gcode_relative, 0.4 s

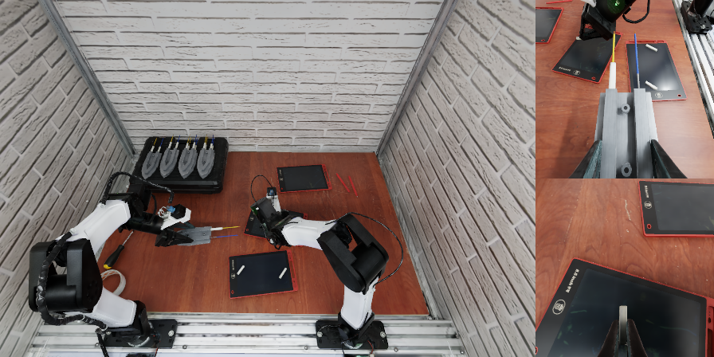R 375 -83 64, 71 0 -70, 6 -100 6, 5. L 254 184 149, 3 -81 -59, -100 -7 3, 42. Camera -134 -58 910, 63 0 -78, 0 -100 1

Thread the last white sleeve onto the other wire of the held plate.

T1 G91 G1 X-23.2 Y4.5 Z18.7 A0.1 B0.9 C16.1 S0.0
T2 G91 G1 X-0.5 Y-0.6 Z0.2 A-0.1 B0.1 C0.1 S0.0
